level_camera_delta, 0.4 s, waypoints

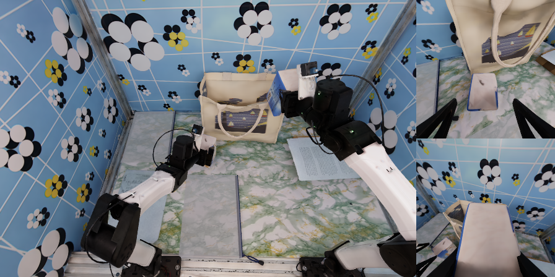R 232 456 530, -19 23 95, 98 -2 20, 55. L -52 720 525, 35 47 81, 92 0 -39, 92. Camera 893, -3 79 61, 100 4 0

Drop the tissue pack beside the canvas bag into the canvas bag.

R499509502497501499493 L498511498497500502501
